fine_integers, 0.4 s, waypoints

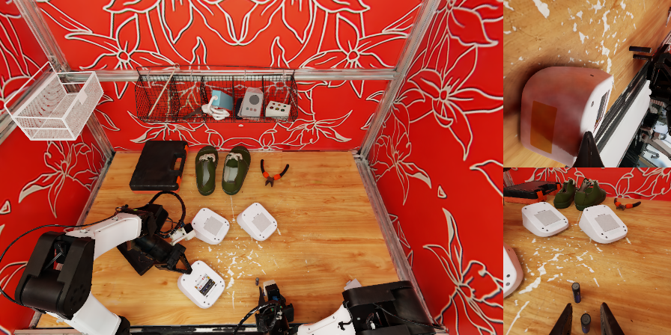R 134 -89 65, 93 23 -30, 25 -97 1, 25. L 192 146 67, -27 -66 -70, -25 -65 71, 0. Camera -110 -45 873, 67 0 -75, 0 -100 0
13350,-8940,6510,-24034,-3063,-17680,2480,19162,14616,6721,23166,-4399,-1972,0

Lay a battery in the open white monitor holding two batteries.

13328,-8932,3606,-24062,-3017,-17649,2560,18996,15183,5771,23574,-4520,-2138,0
